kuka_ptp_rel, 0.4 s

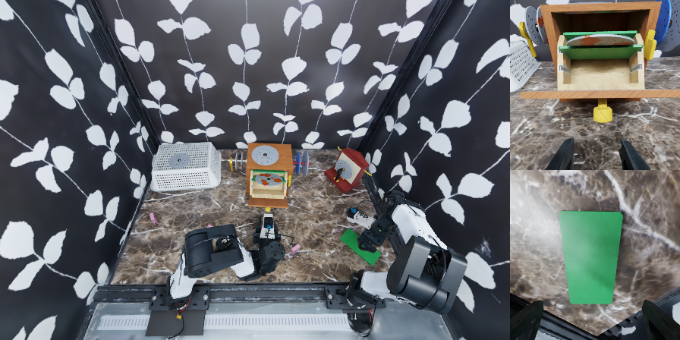R joints -27 76 48 -61 1 -70, 181 -393 78, 1 0 -100, 68 -74 1, 95. L joints -74 115 38 59 -70 -17, 255 -1 93, 99 -5 -12, -5 -100 0, 41. Camera -122 56 856, 64 -1 -77, -1 -100 1

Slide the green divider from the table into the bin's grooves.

R: PTP_REL {A1 -0.05, A2 1.19, A3 -2.53, A4 5.44, A5 -0.16, A6 0.55}
L: PTP_REL {A1 -0.01, A2 -0.16, A3 -0.16, A4 0.02, A5 -0.12, A6 -0.01}
L: GRIP(41.6)
